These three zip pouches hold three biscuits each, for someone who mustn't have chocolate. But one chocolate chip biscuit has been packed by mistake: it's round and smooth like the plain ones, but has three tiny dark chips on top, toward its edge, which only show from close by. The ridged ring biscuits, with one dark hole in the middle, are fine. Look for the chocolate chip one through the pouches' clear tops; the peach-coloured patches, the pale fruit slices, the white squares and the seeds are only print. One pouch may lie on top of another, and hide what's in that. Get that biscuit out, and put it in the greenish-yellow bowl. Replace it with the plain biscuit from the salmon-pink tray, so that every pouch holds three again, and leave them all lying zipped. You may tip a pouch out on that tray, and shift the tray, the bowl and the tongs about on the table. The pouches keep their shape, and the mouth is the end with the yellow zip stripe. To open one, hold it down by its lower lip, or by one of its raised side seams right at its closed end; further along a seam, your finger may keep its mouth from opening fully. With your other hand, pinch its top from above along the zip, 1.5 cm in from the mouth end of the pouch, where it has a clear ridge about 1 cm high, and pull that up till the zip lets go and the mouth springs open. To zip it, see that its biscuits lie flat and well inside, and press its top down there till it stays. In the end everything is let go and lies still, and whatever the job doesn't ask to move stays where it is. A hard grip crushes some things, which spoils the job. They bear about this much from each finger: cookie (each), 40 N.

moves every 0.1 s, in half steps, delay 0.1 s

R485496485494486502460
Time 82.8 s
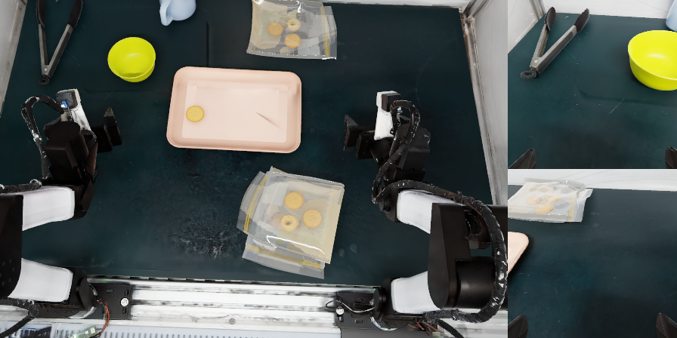C571 R564712354486543589599505513094 L412712355483543589598503517094

R473490471490472506460
R460484458486460507460
R454476454486452509464
R447480451482448509474
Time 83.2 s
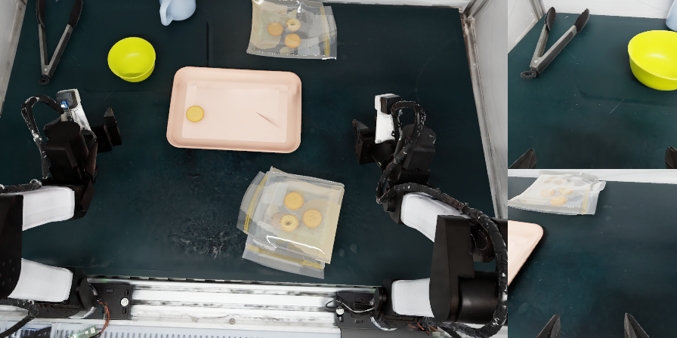C571 R562711350476547585597508523037 L412712355483543589598503517094

R445482449480446507491
R443484445478444507500
R443484441478444507500
R443484439478444507500
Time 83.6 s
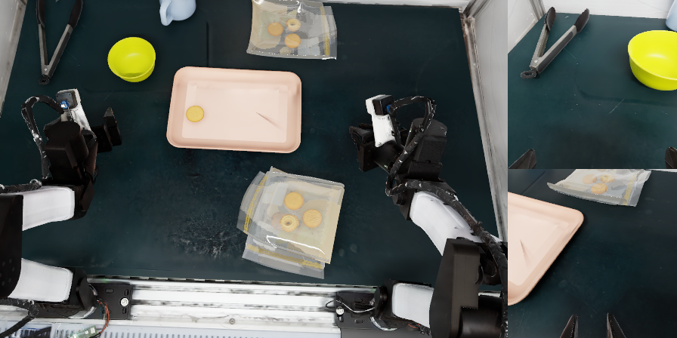C571 R554708344454554570587514546020 L412712355483543589598503517094

R445484435478444505500
R445482433478446505500
R446480431478446505500
R444482427476444503500
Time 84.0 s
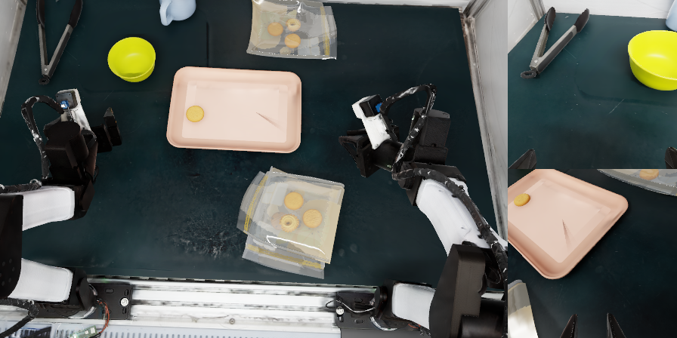C571 R549706338441559555576519562020 L412712355483543589598503517094

R444484427474444503500
R442488423472444501500
R442488419472444501500
R446488419472448501500
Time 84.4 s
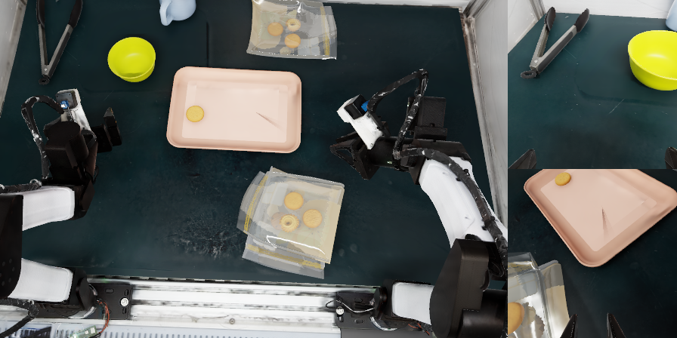C571 R543703332432565534560523577020 L412712355483543589598503517094

R452488426474454503500
R461490434476460503500
R469498445480470505500
R476504455484478505500
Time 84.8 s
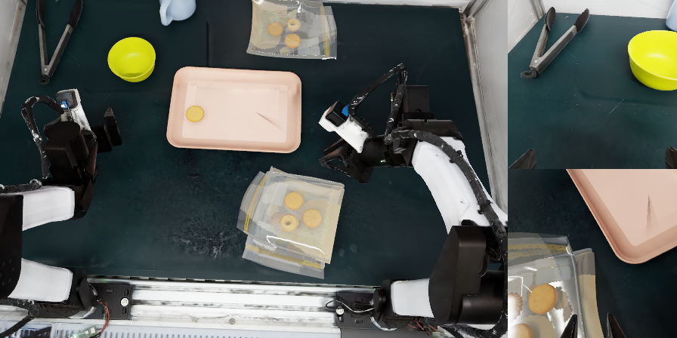C571 R537702325429569513544528585020 L412712355483543589598503517094

R480506463486484507500
R483508471488486507500
R483510473488486507500
R483510473488488505500
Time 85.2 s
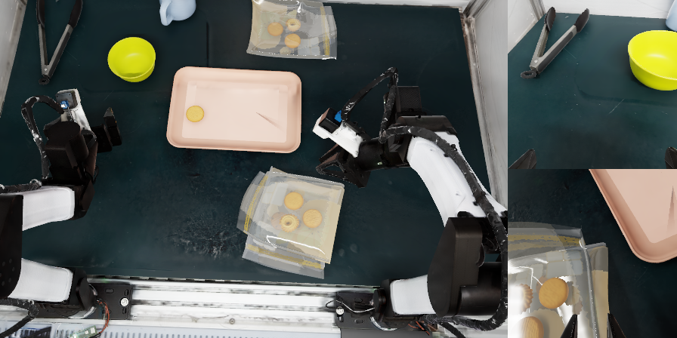C571 R535705322429570505537531587020 L412712355483543589598503517094

R483506475490490504500
R487500479492492506500
R489498481490494506500
R491498480490496506500
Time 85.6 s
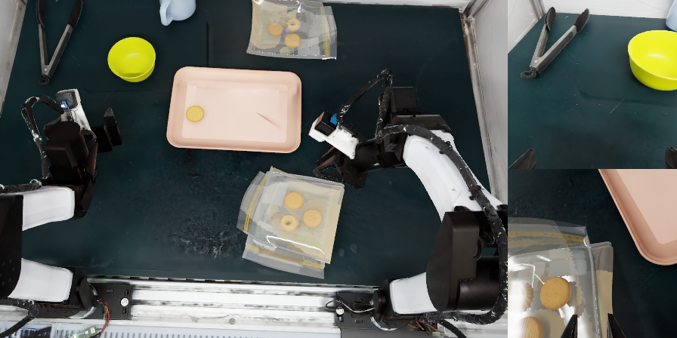C571 R534706321429570503535531588020 L412712355483543589598503517094

R491498480490496506500
R491496480490496506500
R491496482492496506500
R491496486494498504500
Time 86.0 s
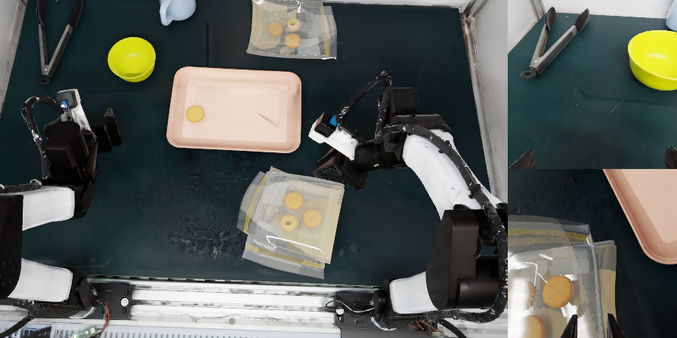C571 R534706320428570501534533588020 L412712355483543589598503517094

R494496492
R496498496
hold
hold
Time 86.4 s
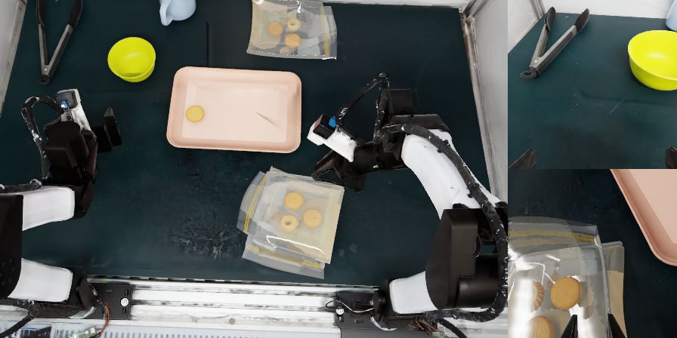C571 R533705319427568499532536588020 L412712355483543589598503517094

hold
R486520507500496504500
R471542513500490508500
R475562513500490506500
R485570511502494504500
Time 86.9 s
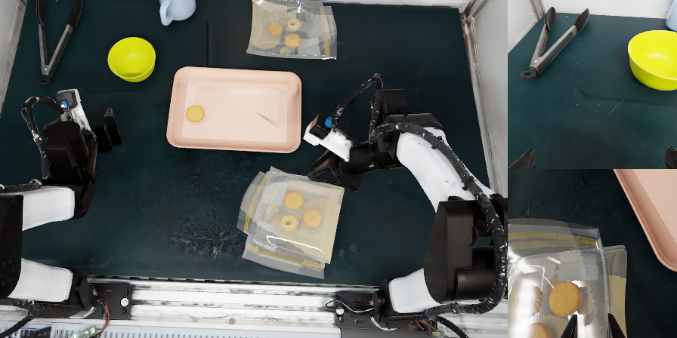C571 R531709319426567496529538588020 L412712355483543589598503517094

R504564506508498502500
R514560505510500502500
R514542507510500502500
R512538505508498496500
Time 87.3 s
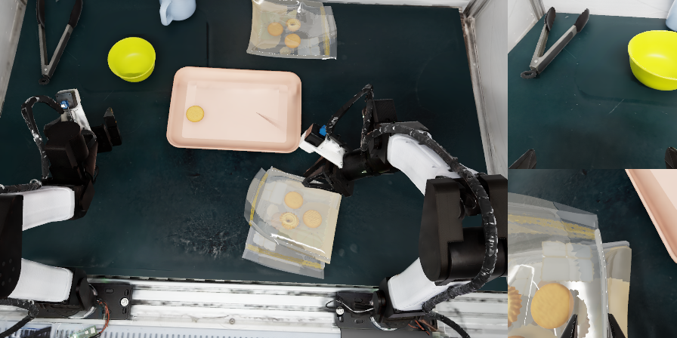C571 R529716319422562495526540588020 L412712355483543589598503517094

R514538505507498490488
R516538503505498486488
R516536501503498486495
R516534495499500486500
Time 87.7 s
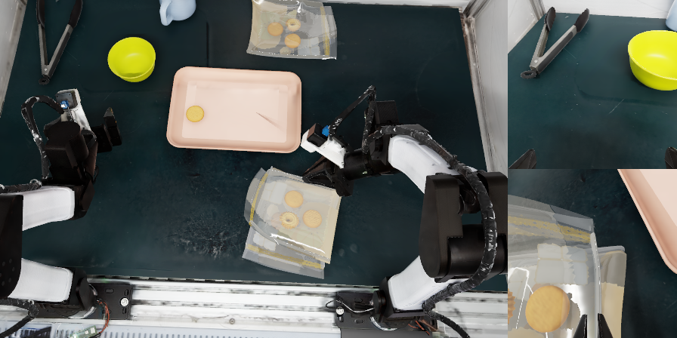C571 R529717320421561497525537590006 L412712355483543589598503517094

R516532495497500486500
R516528493495500488500
R516528491495500488500
R516526491495500486500
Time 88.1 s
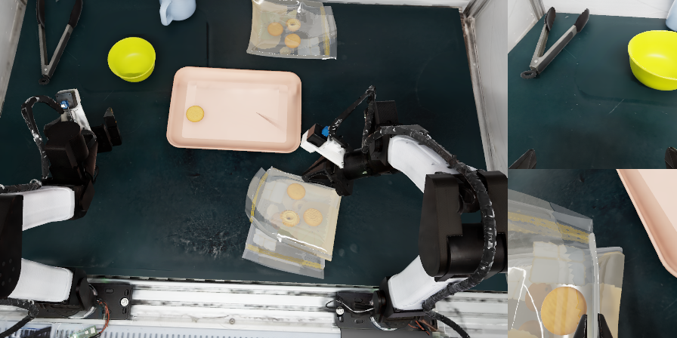C571 R529717321421561497524536590006 L412712355483543589598503517094

R514528491495502486494
R516528491493502486494
R513526487491502486500
R513526487491502488500
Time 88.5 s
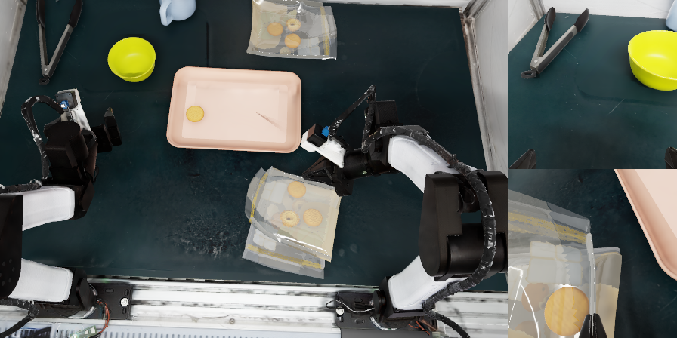C571 R529717321421561498524534591000 L412712355483543589598503517094

R513526487491502488500
R508492492491502486500
R500460496491502486500
R500434496491502486500
R502414496494502490500
R502424500
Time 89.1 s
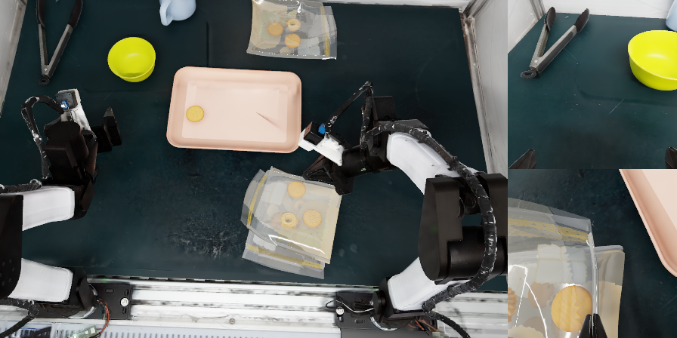C571 R529713321425566495525536590000 L412712355483543589598503517094

R500446500
R500468496
R500474500
R498474504
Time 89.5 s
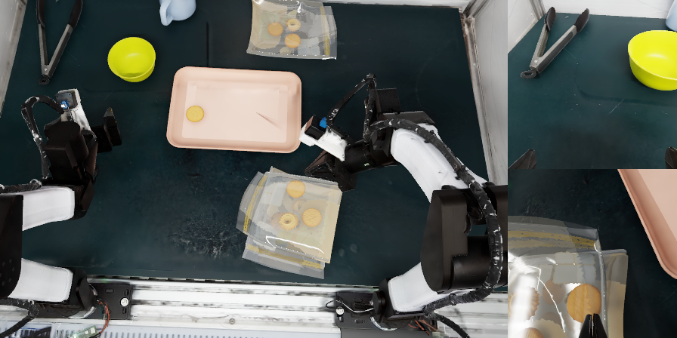C571 R530709320425566494526537589000 L412712355483543589598503517094

R498474506
R498474508
R498480508
R498488504
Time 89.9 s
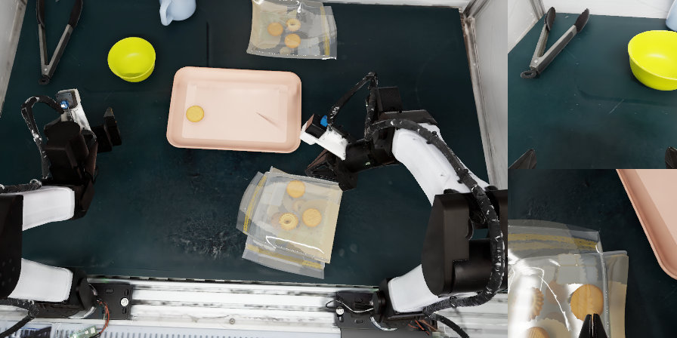C571 R530707320425566495527536589000 L412712355483543589598503517094

hold
hold
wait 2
R500500500500500500519
R500500500500500500519
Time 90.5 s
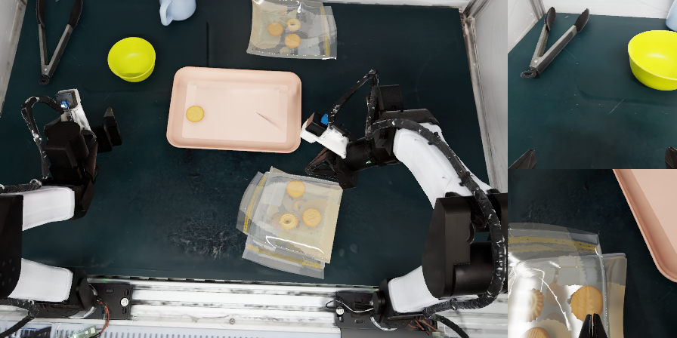C571 R530706321425566496527536589002 L412712355483543589598503517094

R500506500500500500514
R500512500
R498518502
R498524502
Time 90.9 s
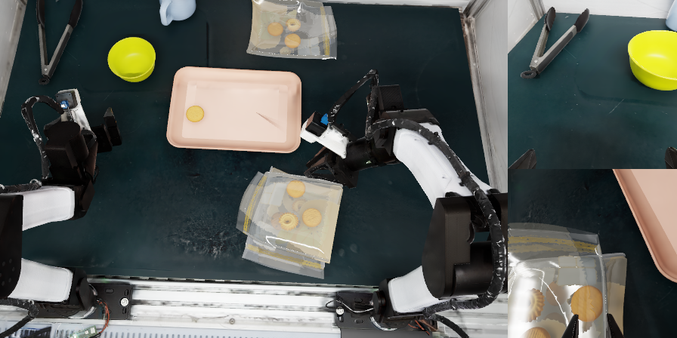C571 R530706321425566496527536589019 L412712355483543589598503517094

R498522498
R500522496
R500520494
R500520494
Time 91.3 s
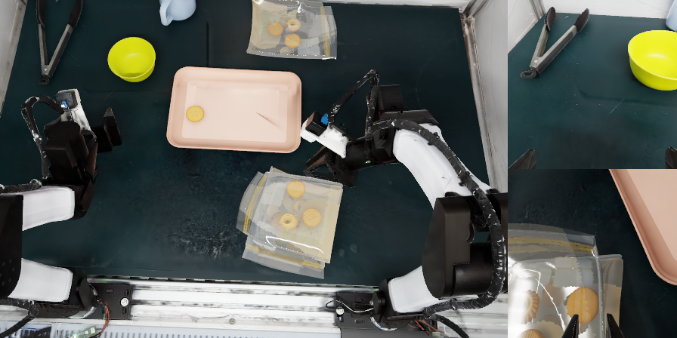C571 R530707322425566497527534590019 L412712355483543589598503517094

R500520494
R500520494
R500518494
R500512496
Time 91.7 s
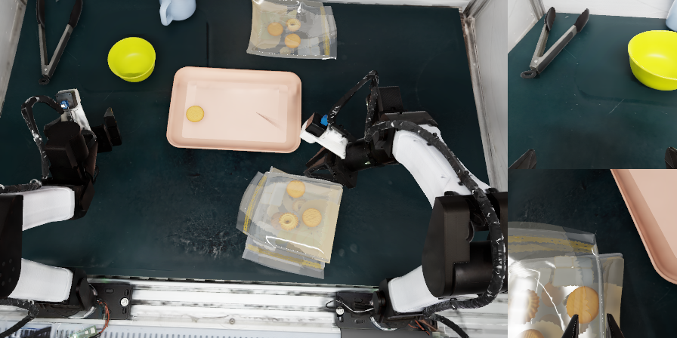C571 R530708321425566497527535590019 L412712355483543589598503517094

R500506498
hold
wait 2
R498516500496502508500
R498532500491504514500
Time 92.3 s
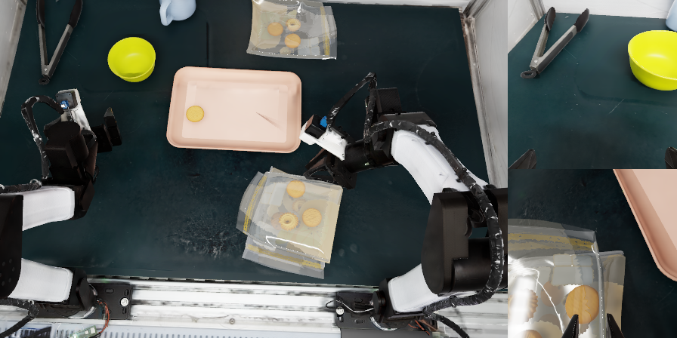C571 R530709321425566496527536589019 L412712355483543589598503517094

R498542500489504519500
R498536502491504518500
R500520510497506516500
R504512510501504514500
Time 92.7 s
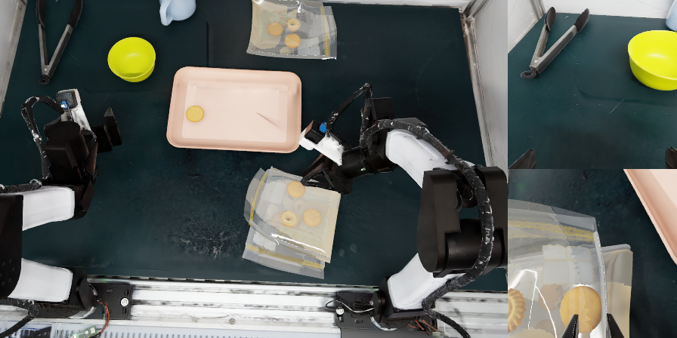C571 R528716319421561492526545586019 L412712355483543589598503517094

R506516504499504512500
R508520500497504510500
R508514498496502508500
R510518498
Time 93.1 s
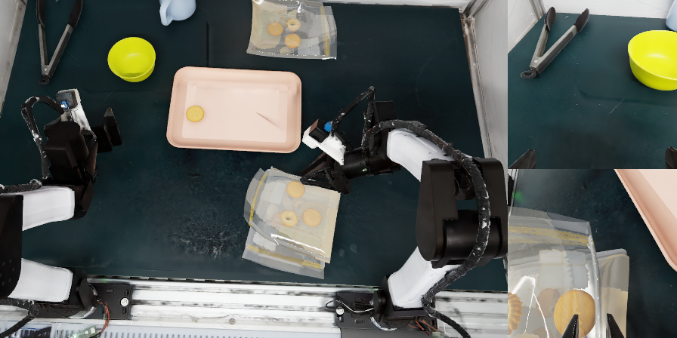C571 R528717320416554493524548584019 L412712355483543589598503517094

R512524497
R514530495
R514528495502500492500
R514528495502498490500
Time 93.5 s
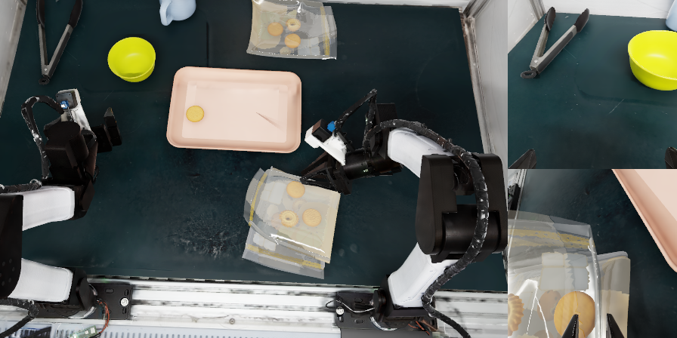C571 R528718320414550493523550584019 L412712355483543589598503517094

R514528495501498488500
R516528497501498488500
R516528497501498488500
R516528497501498486500
R514528495501498486500
R514528495501498486500
R506504500502500494500
R498478502500500502500
R500470508490492497496
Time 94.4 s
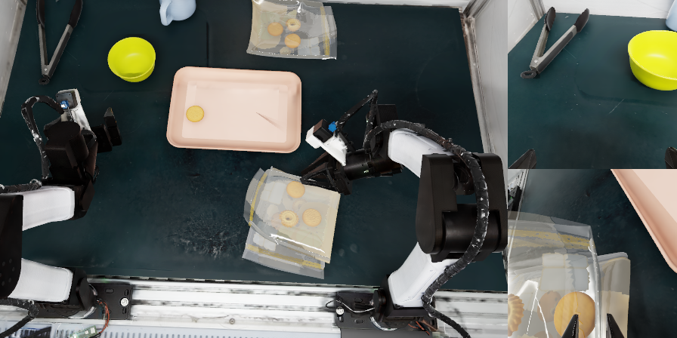C571 R528717320413549494522550584019 L412712355483543589598503517094

R505462516482482493500
R505470514484484493500
R506486494486488493500
R507496472486492495500
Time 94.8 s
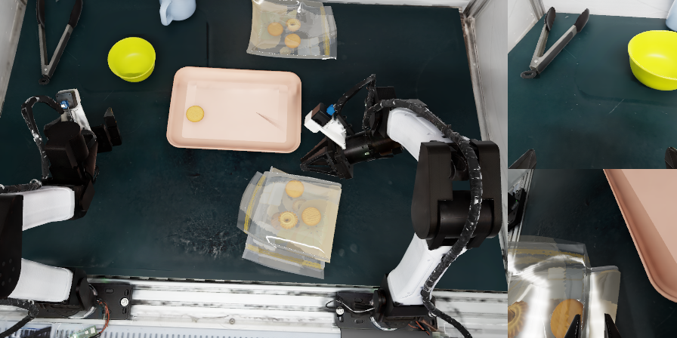C571 R528713326414550488519552583016 L412712355483543589598503517094

R505498478490494495500
R505498488496496496500
R504500492
R504498496
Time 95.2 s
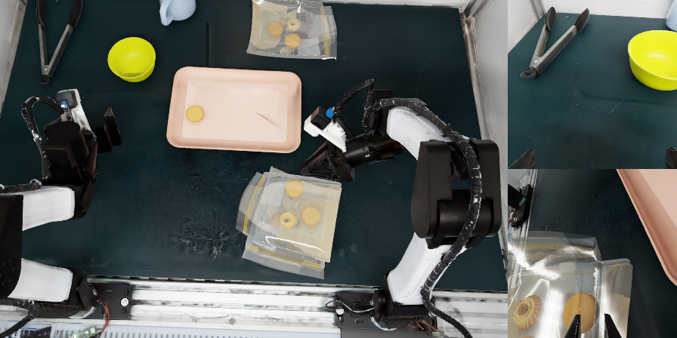C571 R528713323415550484518556581016 L412712355483543589598503517094

hold
hold
R500498504
R500498504
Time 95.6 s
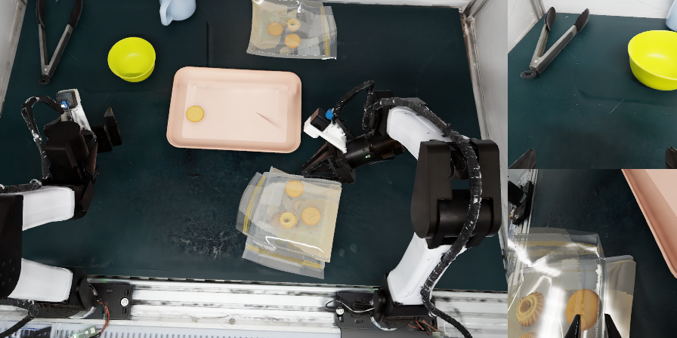C571 R529713322416551483517556581016 L412712355483543589598503517094

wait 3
R502510502
R504520502
R506528502
R508536498
R504542496
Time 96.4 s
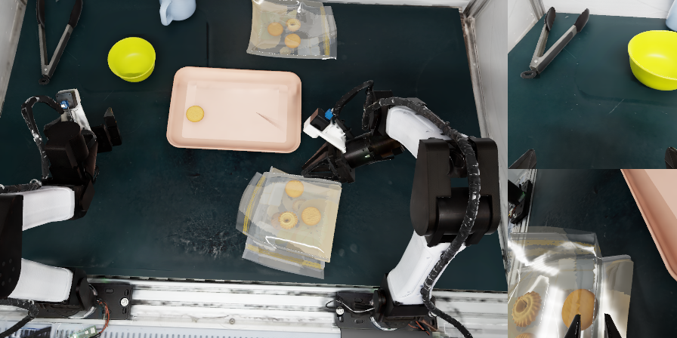C571 R529714322416551482517556581016 L412712355483543589598503517094

R502542494
R500540496
R500530496
R502526494500502500495
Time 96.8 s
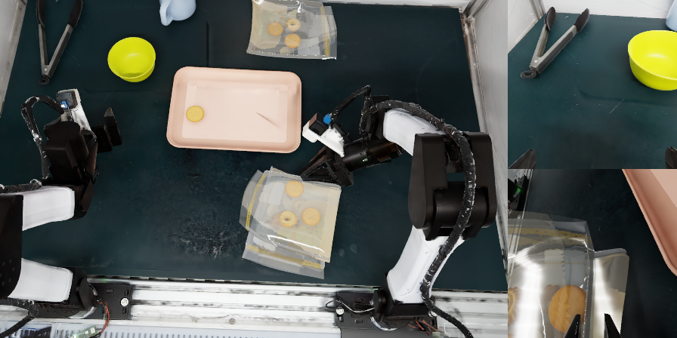C571 R529719322416551482517555582016 L412712355483543589598503517094

R504526492498502500495
R505528490
R505532488
R505534488
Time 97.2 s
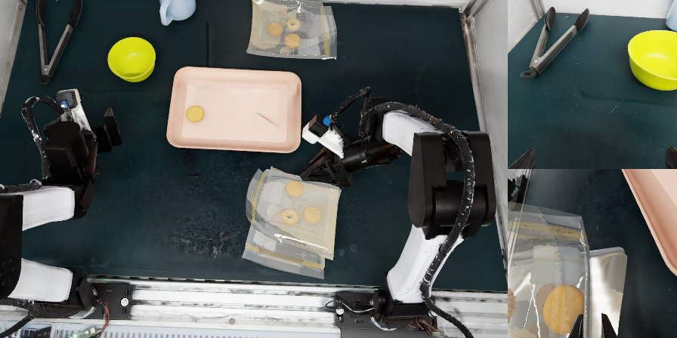C571 R528720322415550483516555582011 L412712355483543589598503517094

R507532486
R507532484
R507532484498498494500
R507532484498498494500
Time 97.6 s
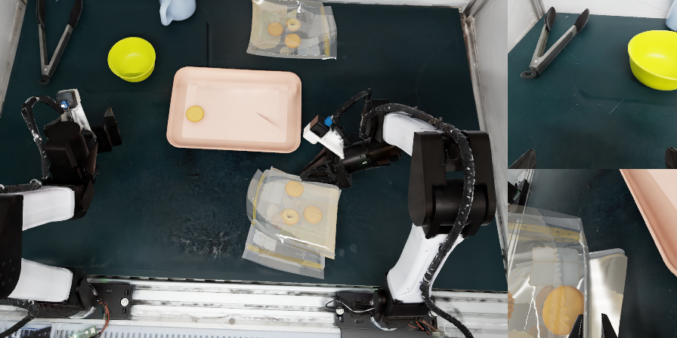C571 R528720322414548484516556582011 L412712355483543589598503517094

R509532486498498492489
R509532486498498492489
R509532488500498492500
R509532488500498492500
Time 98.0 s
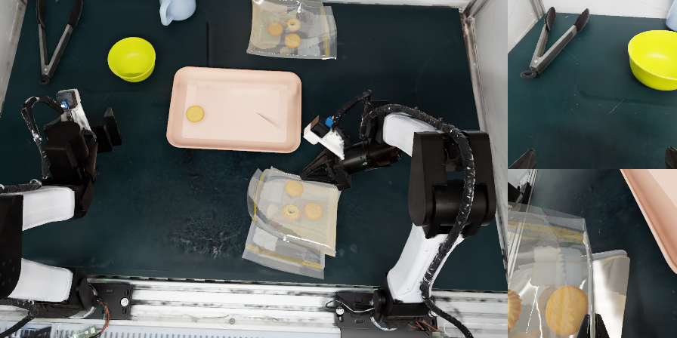C571 R528720322413547484516556581002 L412712355483543589598503517094

R509532490500498492500
R509532488500498490499
R509532488500498490499
R509532488500498490499
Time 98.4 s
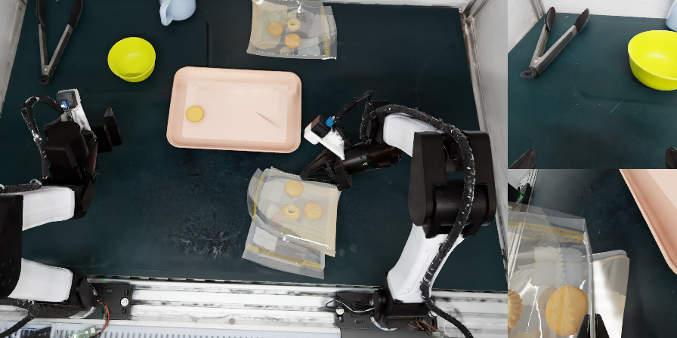C571 R528720322413547485516556581002 L412712355483543589598503517094

R509532490500498490499
R509532488500496490499
R509532490500496490499
R509532490500496490499
R509532490500496490499
R504492496500498498499
R496456504500502506499
R496436502510502502499
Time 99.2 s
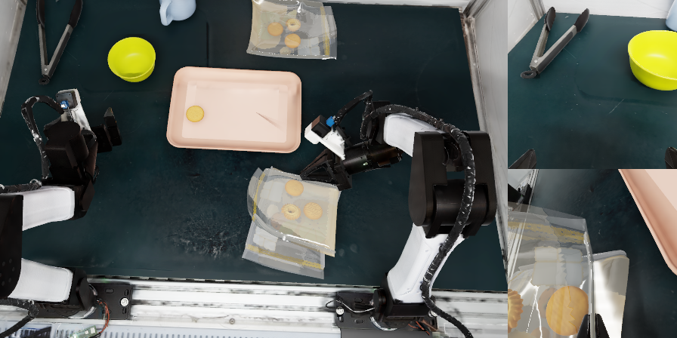C571 R528720322413546485516557581002 L412712355483543589598503517094

R498420502520502497499
R502410504530502495499
R502416502532502492499
R502448494518502495499
